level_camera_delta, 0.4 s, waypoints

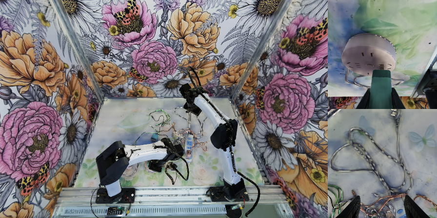R 206 711 583, 27 91 31, 77 -1 -63, 61. L -60 807 268, -38 92 9, -20 2 -98, 26. Camera 887, 1 76 64, 100 -1 0

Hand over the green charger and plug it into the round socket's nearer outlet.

R501500501500501500501 L500505501499500502474
